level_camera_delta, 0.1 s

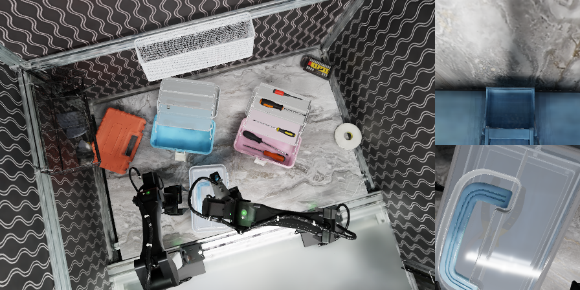R 3 1058 -15, -29 93 22, 90 18 41, 92. L -133 1161 -22, 54 84 2, -6 2 100, 65. Camera 1246, 0 98 17, 100 0 0

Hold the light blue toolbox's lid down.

R502513501499524494500 L489524501501502513500
